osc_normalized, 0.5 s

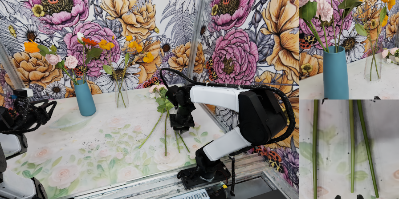R 183 -256 87, 13 -1 -99, -23 -97 -2, 17. L 337 287 244, 82 -57 7, -57 -82 1, 45. Camera -284 7 633, 80 -20 -57, -25 -97 0

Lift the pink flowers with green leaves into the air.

[-0.002, 0.001, -0.003, 0.000, 0.000, 0.000, 0.63, 0.000, 0.000, 0.000, 0.000, 0.000, 0.000, 0.02]
